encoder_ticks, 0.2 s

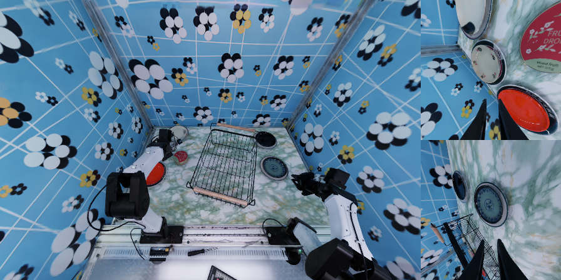R joints -37 55 35 -39 -32 50, 241 -372 132, 67 16 -72, -71 -15 -69, 19. L joints -1 96 67 -29 -25 57, 411 367 133, 48 41 -78, -60 -49 -63, 19. Camera -47 67 798, 64 1 -77, 1 -100 0
1627,2670,2451,1601,1681,2614,19,2035,3137,2814,1713,1765,2694,19

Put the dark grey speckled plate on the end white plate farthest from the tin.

1627,2665,2458,1569,1687,2603,20,2035,3137,2814,1713,1765,2694,20
